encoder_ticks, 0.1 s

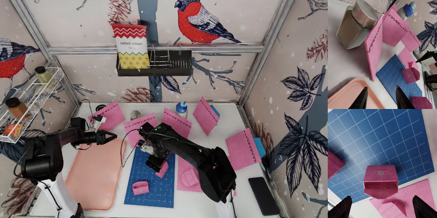R joints 48 115 99 -71 1 -14, 270 -18 104, 2 2 -100, 88 -48 1, 91. L joints 14 113 67 -26 72 26, 404 239 108, 31 -89 -32, -59 -45 67, 43. Camera -86 -64 875, 67 4 -74, 4 -100 -2
2593,3361,3170,1236,2062,1883,91,2209,3335,2814,1755,2864,2341,43

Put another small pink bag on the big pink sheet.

2596,3363,3170,1227,2064,1882,91,2209,3330,2816,1755,2866,2343,42
